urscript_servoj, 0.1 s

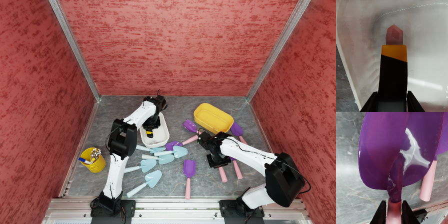R joints 36 87 56 -70 15 29, 189 -221 73, 2 -33 -94, 15 -93 33, 18. L joints -23 129 112 -74 -14 -33, 414 163 71, 9 22 -97, 16 -97 -21, 37. Camera -125 62 887, 63 -1 -78, 0 -100 2
servoj([0.6351, 1.5135, 0.9751, -1.2161, 0.2649, 0.5051]) # right
rq_move(204) # right
servoj([-0.4086, 2.2502, 1.9610, -1.2860, -0.2417, -0.5707]) # left
rq_move(150) # left

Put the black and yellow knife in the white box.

servoj([0.6534, 1.5051, 0.8609, -1.0856, 0.2680, 0.6275]) # right
rq_move(255) # right
servoj([-0.4126, 2.1997, 1.8311, -1.1407, -0.3018, -0.6506]) # left
rq_move(255) # left
